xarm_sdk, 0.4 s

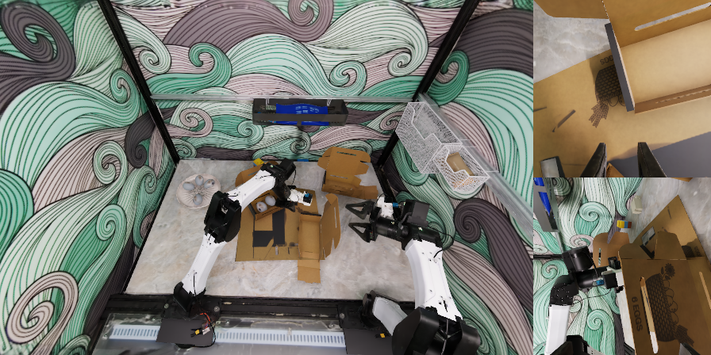R 261 -236 229, 53 76 -37, -19 -31 -93, 92. L 385 -59 88, -5 -49 -87, -93 33 -13, 27. Camera -139 30 882, 65 4 -76, 5 -100 -1
right.set_servo_cartesian([260.7, -235.8, 229.0, -111.5, -1.1, -34.5])
right.set_gripper_position(842)
left.set_servo_cartesian([385.1, -58.7, 88.0, -171.6, -28.2, -113.6])
left.set_gripper_position(249)

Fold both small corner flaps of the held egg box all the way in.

right.set_servo_cartesian([263.3, -237.0, 230.3, -111.4, -2.2, -34.4])
right.set_gripper_position(850)
left.set_servo_cartesian([375.2, -82.2, 105.4, -175.9, -38.8, -102.9])
left.set_gripper_position(251)
